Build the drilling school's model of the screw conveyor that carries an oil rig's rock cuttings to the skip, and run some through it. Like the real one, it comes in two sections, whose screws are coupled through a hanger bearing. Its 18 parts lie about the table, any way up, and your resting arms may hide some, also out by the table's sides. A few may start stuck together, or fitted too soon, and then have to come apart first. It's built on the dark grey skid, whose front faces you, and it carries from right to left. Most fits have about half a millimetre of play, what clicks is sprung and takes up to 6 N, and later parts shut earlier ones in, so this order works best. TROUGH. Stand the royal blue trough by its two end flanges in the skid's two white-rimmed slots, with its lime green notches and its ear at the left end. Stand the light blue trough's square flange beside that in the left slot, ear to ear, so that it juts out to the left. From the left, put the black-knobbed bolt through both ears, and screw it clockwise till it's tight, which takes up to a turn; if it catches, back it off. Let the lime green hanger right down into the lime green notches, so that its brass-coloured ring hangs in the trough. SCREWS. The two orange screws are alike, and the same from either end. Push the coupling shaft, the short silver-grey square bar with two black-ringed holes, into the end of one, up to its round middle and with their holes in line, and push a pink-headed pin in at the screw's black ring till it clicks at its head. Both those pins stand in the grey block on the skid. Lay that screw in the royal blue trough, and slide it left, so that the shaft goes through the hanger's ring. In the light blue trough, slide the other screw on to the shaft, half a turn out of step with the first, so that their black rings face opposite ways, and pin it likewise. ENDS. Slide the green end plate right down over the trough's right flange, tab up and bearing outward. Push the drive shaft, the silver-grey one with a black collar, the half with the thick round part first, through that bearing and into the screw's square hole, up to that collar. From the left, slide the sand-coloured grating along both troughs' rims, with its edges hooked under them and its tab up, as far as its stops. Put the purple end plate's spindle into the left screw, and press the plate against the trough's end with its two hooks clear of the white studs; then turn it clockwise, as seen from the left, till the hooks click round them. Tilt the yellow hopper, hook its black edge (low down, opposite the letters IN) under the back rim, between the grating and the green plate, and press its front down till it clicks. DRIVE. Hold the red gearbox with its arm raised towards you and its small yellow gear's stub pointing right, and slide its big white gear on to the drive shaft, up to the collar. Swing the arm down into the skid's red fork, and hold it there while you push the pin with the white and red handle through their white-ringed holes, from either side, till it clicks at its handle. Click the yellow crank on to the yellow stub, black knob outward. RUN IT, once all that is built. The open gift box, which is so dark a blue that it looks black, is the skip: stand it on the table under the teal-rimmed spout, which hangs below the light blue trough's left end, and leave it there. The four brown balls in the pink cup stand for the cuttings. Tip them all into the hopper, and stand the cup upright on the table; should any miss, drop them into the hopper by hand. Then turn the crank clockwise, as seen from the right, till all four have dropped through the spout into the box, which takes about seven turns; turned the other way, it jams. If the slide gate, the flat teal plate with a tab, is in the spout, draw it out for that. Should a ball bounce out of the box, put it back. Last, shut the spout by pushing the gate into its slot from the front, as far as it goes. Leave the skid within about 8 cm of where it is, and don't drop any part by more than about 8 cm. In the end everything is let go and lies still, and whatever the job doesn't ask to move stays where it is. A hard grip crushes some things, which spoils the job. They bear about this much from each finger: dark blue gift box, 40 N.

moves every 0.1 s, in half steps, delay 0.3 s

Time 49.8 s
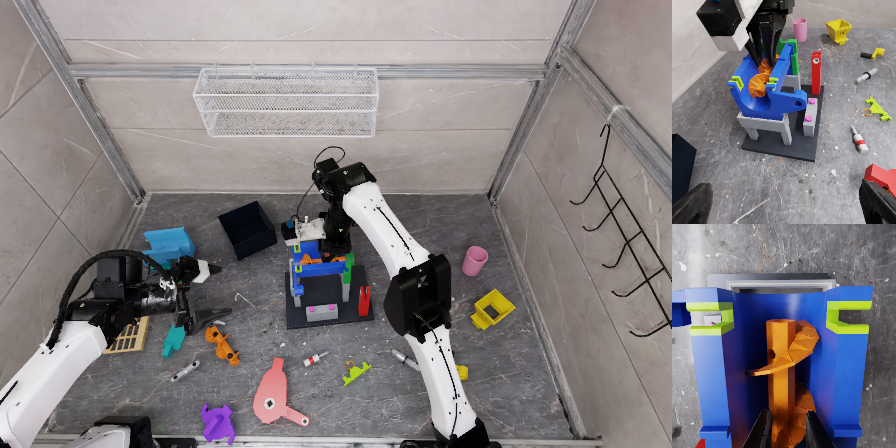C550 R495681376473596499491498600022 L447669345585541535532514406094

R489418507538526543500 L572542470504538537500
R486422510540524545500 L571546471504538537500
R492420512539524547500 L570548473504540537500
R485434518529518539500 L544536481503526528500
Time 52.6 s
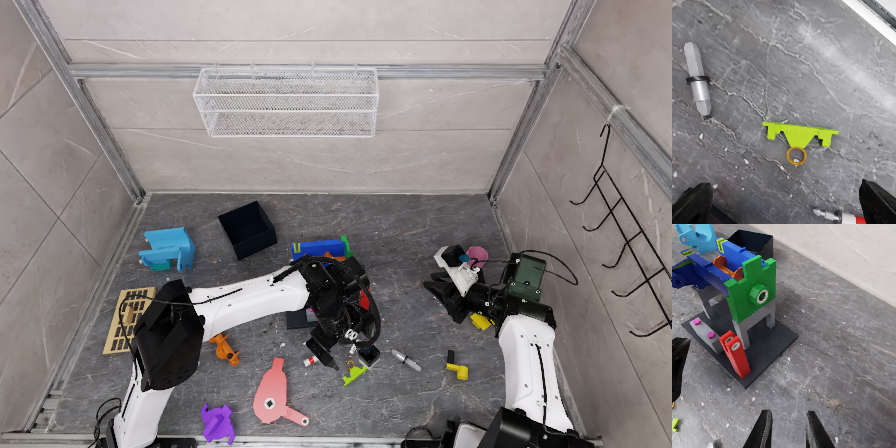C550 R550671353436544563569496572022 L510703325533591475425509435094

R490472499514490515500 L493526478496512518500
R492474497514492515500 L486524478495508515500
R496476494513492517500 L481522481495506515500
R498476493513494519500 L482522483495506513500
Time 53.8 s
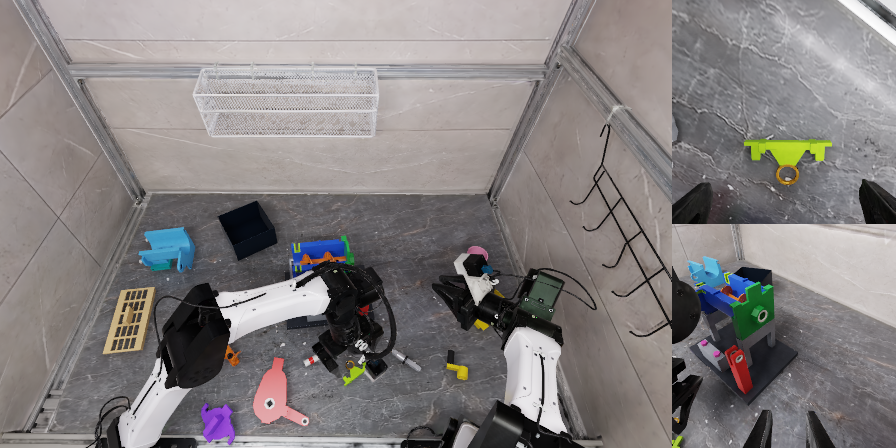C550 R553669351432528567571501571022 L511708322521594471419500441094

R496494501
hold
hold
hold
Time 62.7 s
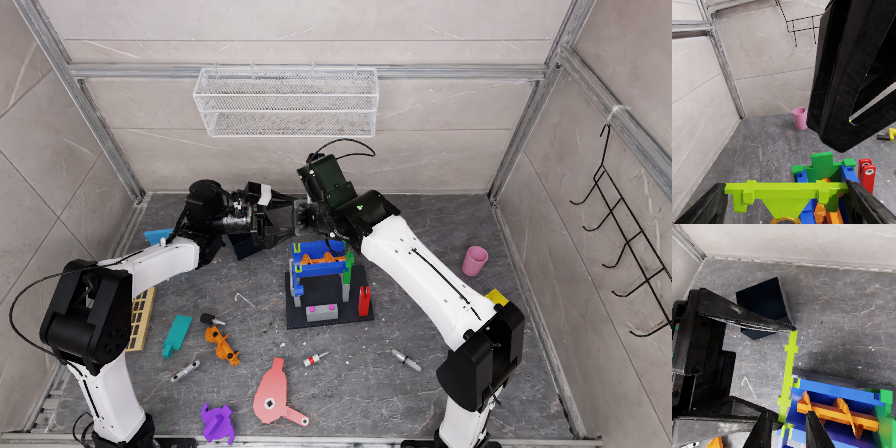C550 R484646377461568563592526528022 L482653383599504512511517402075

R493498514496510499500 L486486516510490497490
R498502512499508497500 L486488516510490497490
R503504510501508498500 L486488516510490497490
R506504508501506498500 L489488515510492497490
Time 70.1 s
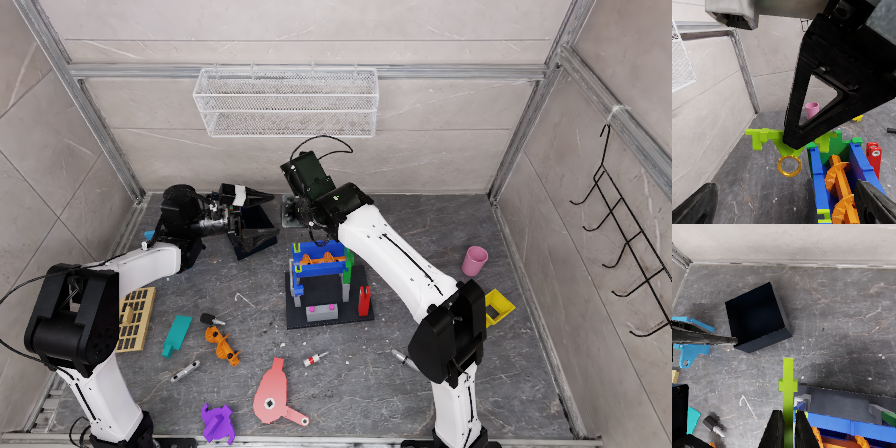C550 R479653387466570563594527521009 L467654385598501519519518403088

R505556461481510470492 L436520446487474506500
R515556463481512470492 L435528455483472507500
R519550469482512473492 L432532458481472506500
R518542472485510476492 L433532456480470508500
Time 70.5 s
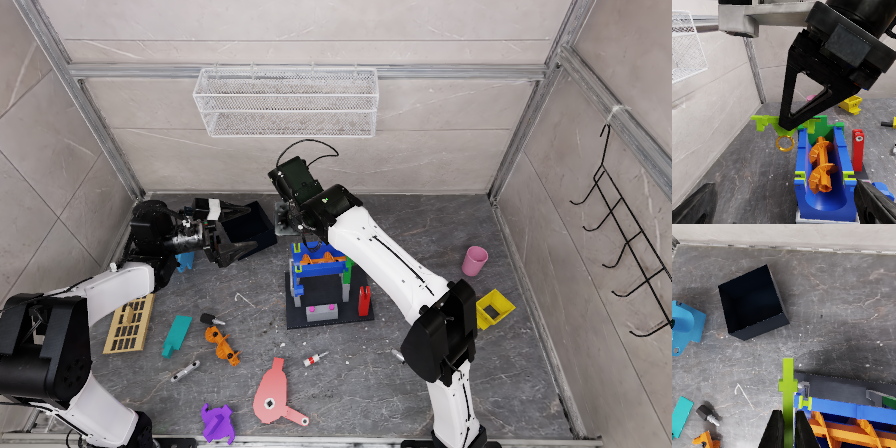C550 R476655383470575560595522521009 L457654377596503526526516405088

R517536476487510477492 L433534454480472508500
R515534475488510479492 L434534452478472507500
R512532477488510479492 L434538452478472507500
R514532477488508479492 L438542453477474505500
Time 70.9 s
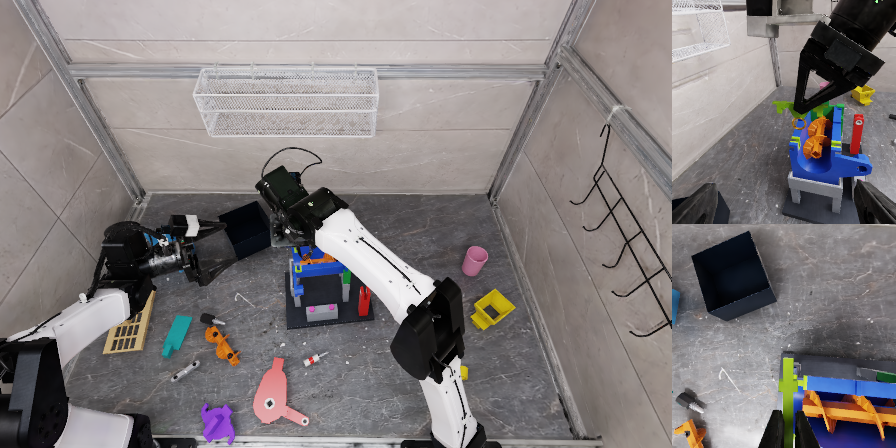C550 R476662379480582554598512517009 L446657369591508541540511409088

R514524484491508484492 L460534467482482504500
R517520487494508487492 L469532473482486502500
R516514491495506490492 L473530474482488502500
R513512492497506490492 L467530472484486503500
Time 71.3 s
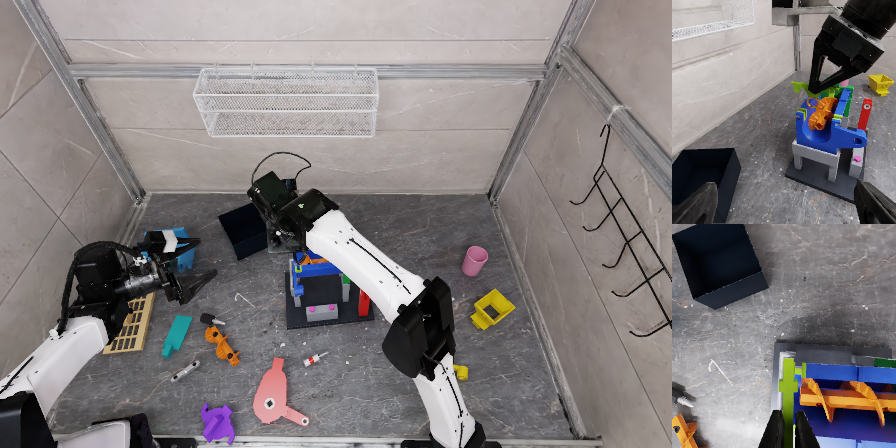C550 R476665376487585551599506515009 L434660361582515555555507416088

R513512492497504490492 L478522478487490502500
R511510493496504492492 L484522480489494501500
R508510494498504493492 L485522482489494501500
R506508496 L483520482489494501500
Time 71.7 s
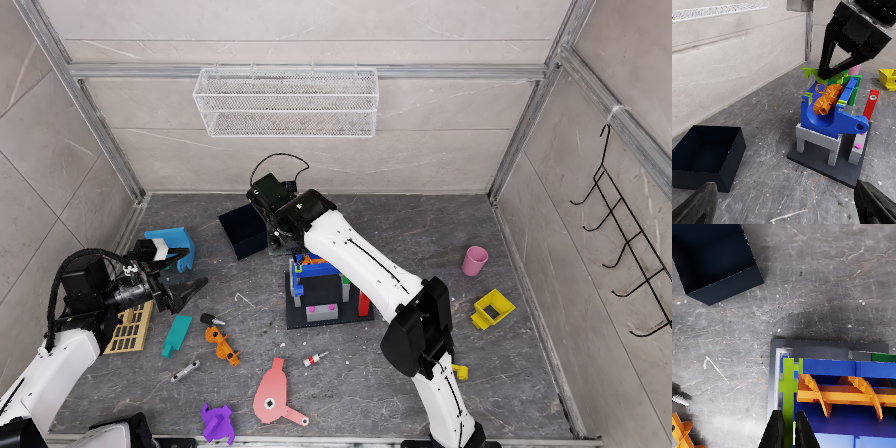C550 R477666375489586550599504514009 L430663358578519560561503420088

R503506499 L488514485492496499500
L490514486492496499500
L490514486492496499500
L489516483492496499500
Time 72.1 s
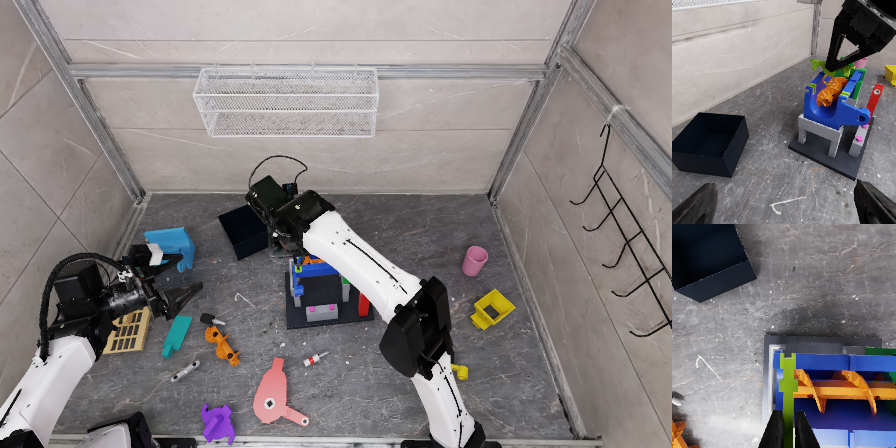C550 R478667374493587549599501512009 L427664356575522562564502423088

L490514486494496500500
L496512488494498500500
L499510491
L500510494
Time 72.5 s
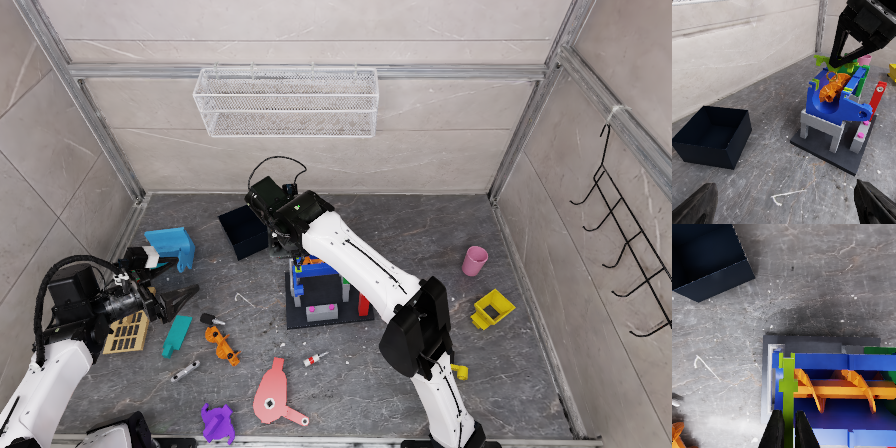C550 R478667374493587549599501512009 L425665354573523564566501425088

L499508496
L499506496
L499506497
L501504498
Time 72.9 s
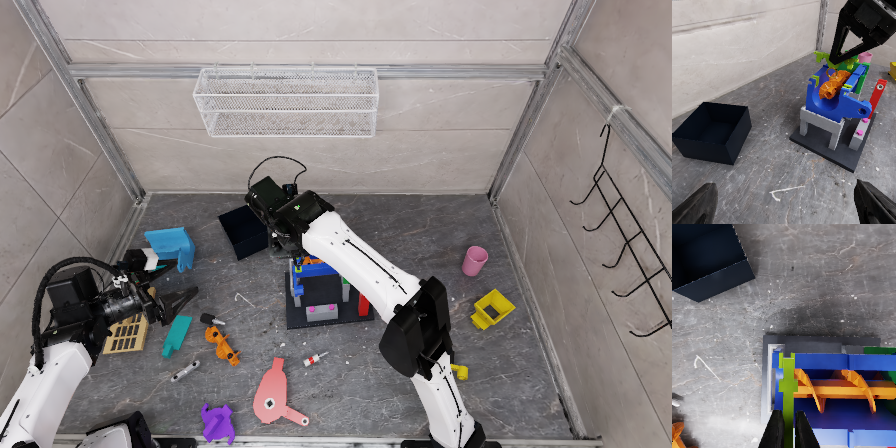C550 R478667374493587549599501512009 L425666353573524564566500425088

hold
hold
hold
hold
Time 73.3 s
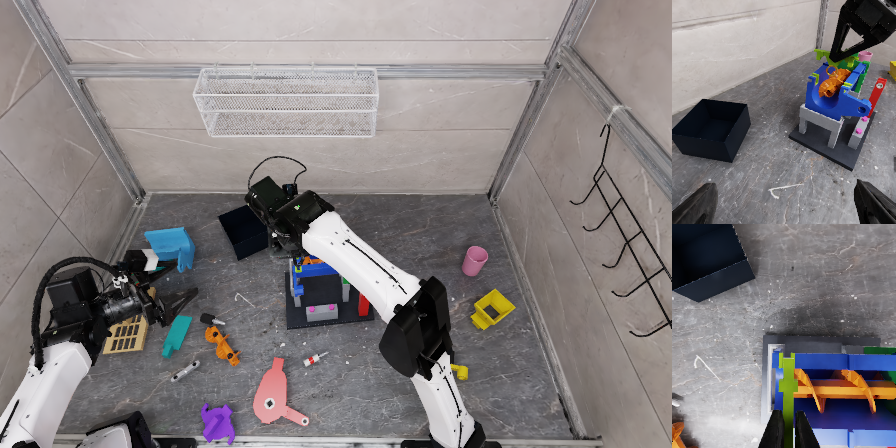C550 R478667374493587549599501512009 L424666353573525564566499425088

hold
R494506504503500503492
R490512509504500506492
R492518506504502508492
R492512504506502508492
R496506501506502508492
R499496497508502509492
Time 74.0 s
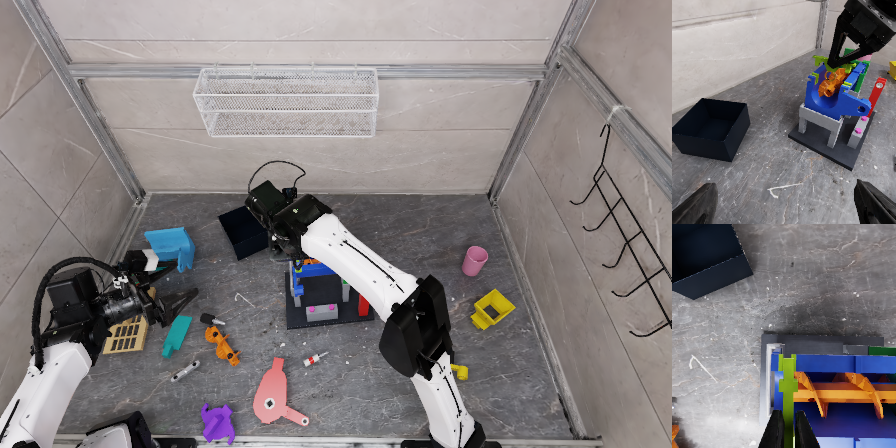C550 R478670374494587549599500512009 L424666353573525564566499425088

R499482496508500509492
R499482496506500508492
R499484496502500505492
R499486496
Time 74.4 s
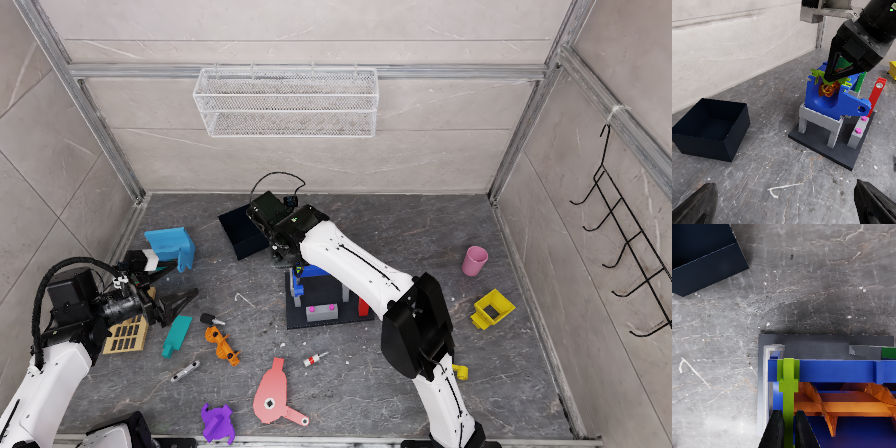C550 R478677375495587548599500511009 L424666353573525564566499425088

R499488497502500505492
R496488499504500506492
R496494499504500508492
R494498498502500507492
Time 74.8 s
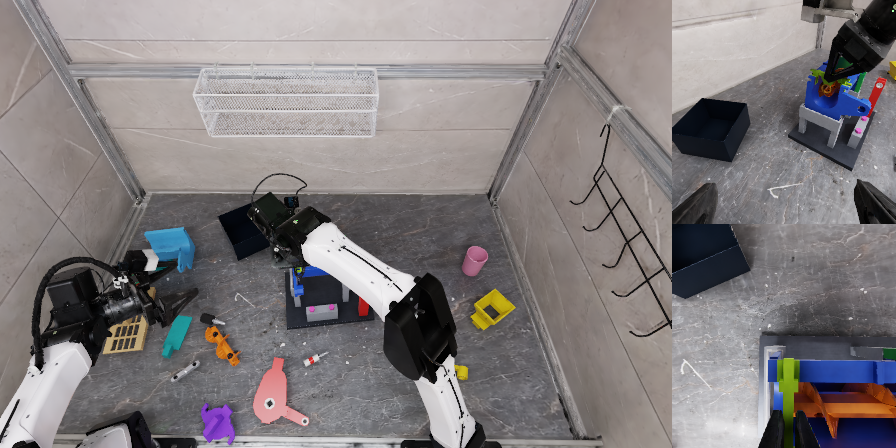C550 R478677375494587550599501511009 L424666353573525564566499425088

R497504497
R498510493
R499514491497498503492
R501520490
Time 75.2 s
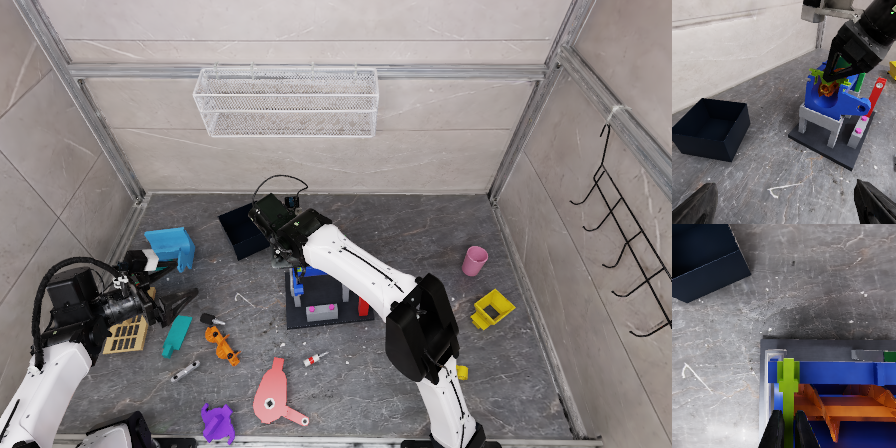C550 R478677375493585551599502510009 L424666353573525564566499425088

R502522488494498498492
R502522488492498497492
R502522488492498497492
R502522488492498497492
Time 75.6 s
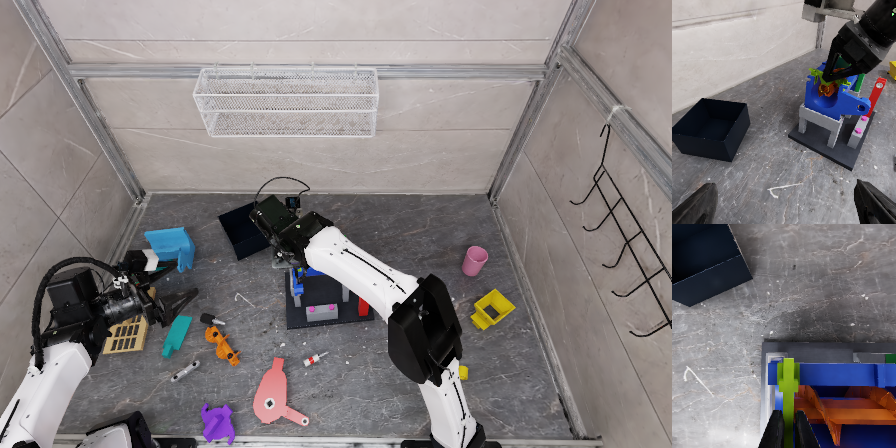C550 R478677376492584553599503510009 L424666353573525564566499425088

R502522488491498497492
R502522488491498497492
R502522488490498499492
R502520488492498497492
R504520489492498497492
R502520488492498497492
R504520489492498497492
R504520489491498497492
R503520491491498497492
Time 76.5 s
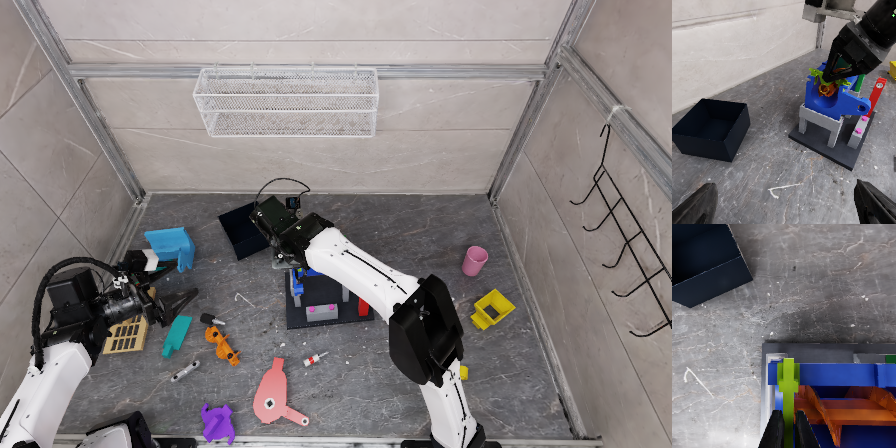C550 R478677376492584554599503510009 L424666353573525564566499425088

R504520489491498497492
R502520488491498497492
R504514493489498496492
R506508500487500495492
R505502504486500497492
R504498508488500498492
R504488506492500499492
R504476506
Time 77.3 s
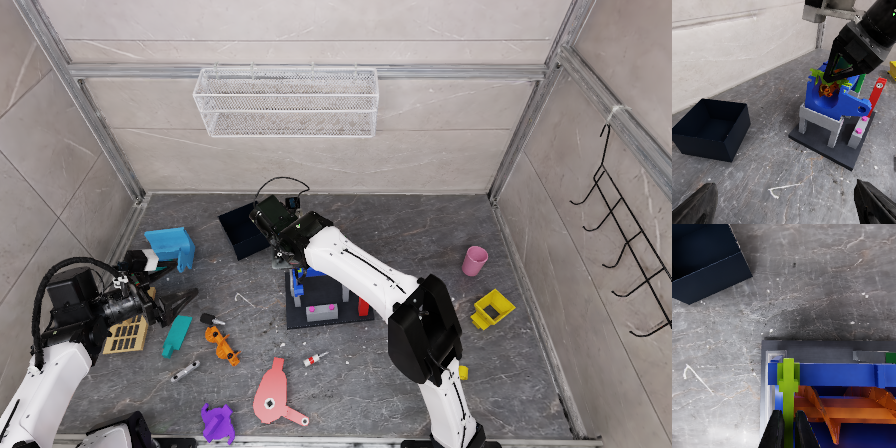C550 R478677375492585552599503511009 L424666353573525564566499425088

R502468507
R501460511503500503492
R500460513507500504492
R500460513509500505492
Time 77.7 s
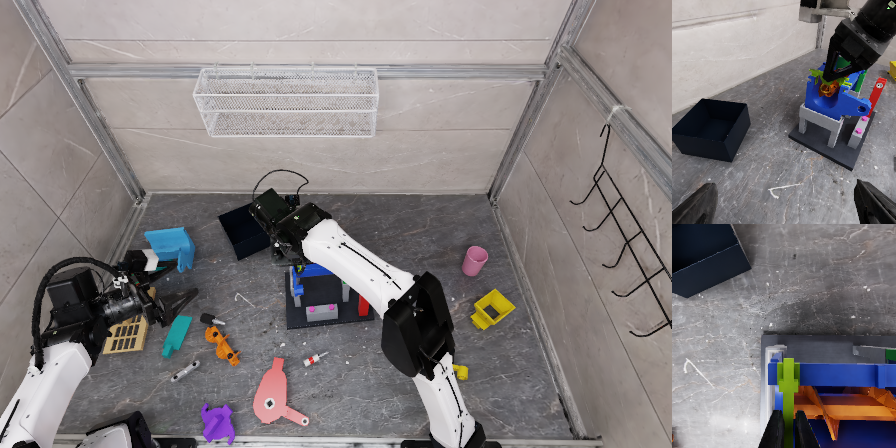C550 R478677375493588547599502511009 L424666353573525564566499425088

R499460515511502504492
R499460516511502504492
R499460510513502505492
R499462504513500506492
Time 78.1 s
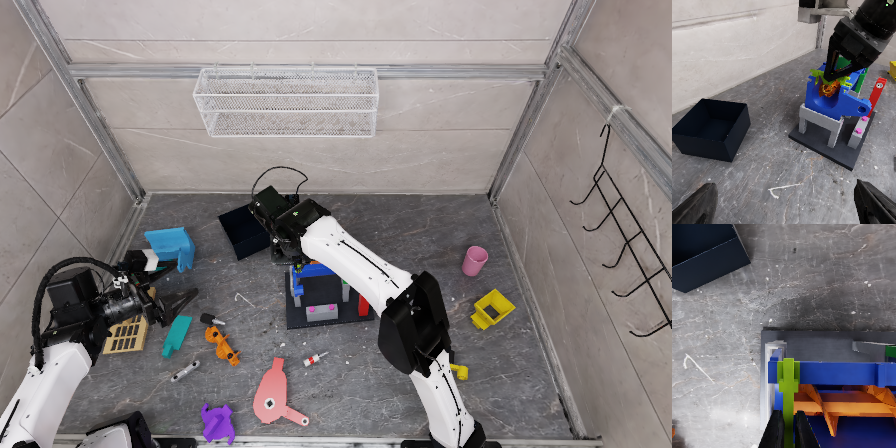C550 R478677375493589544599502511009 L424666353573525564566499425088

R496462499513500506492
R499464496511500506492
R501464496511500504492
R501462496511500504492
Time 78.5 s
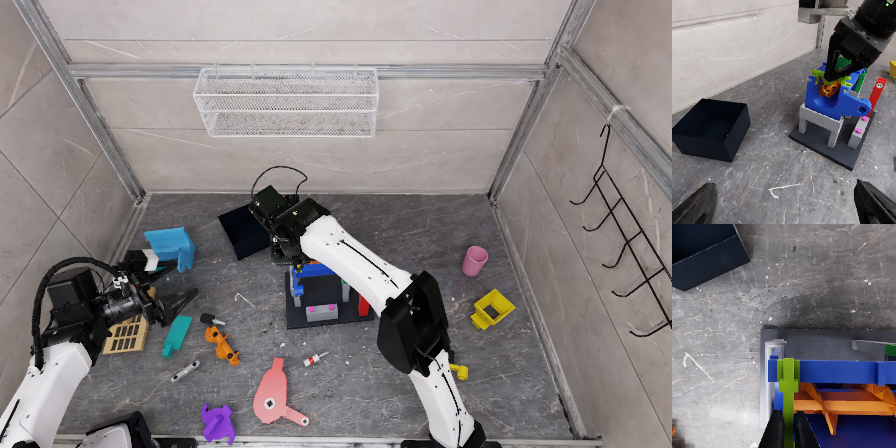C550 R478677375494590544599502511009 L424666353573525564566499425088

R501464496509500503492
R501462496509500503492
R501462496509500503492
R501464496509500503492
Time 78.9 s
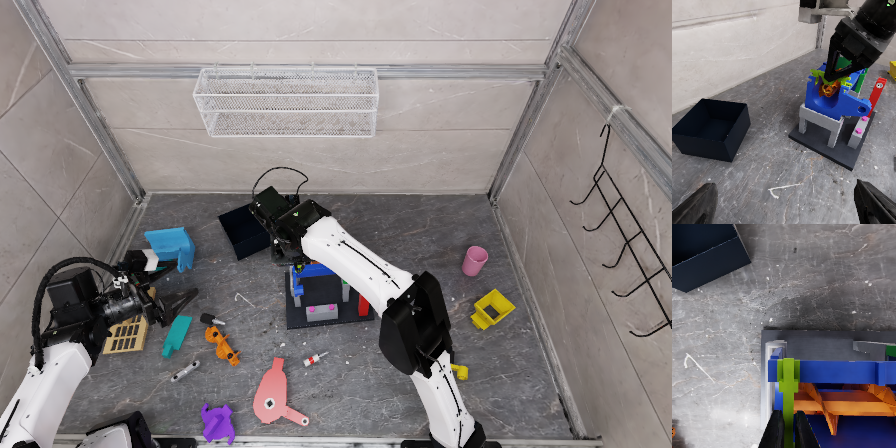C550 R478677375493589544599502511009 L424666353573525564566499425088

R501464496509502503492
R502464501509502505492
R501466509511502506492
R501476511509502505492
R498486512508502503492
